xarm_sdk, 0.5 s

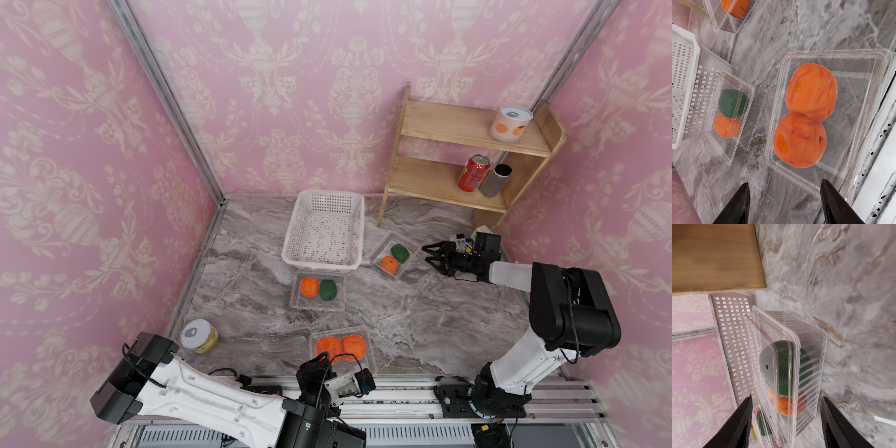R 402 -249 79, 56 67 -48, -31 -36 -88, 50. L 56 85 141, 68 -20 -70, -72 -32 -61, 51. Camera -53 66 798, 63 0 -77, 0 -100 0
right.set_servo_cartesian([401.9, -248.9, 78.5, -118.7, 0.4, -40.0])
right.set_gripper_position(450)
left.set_servo_cartesian([55.7, 85.5, 140.7, -139.0, -21.3, -83.8])
left.set_gripper_position(458)

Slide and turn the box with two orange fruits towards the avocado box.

left.set_servo_cartesian([11.1, 44.3, 126.2, -125.3, -12.4, -95.3])
left.set_gripper_position(444)
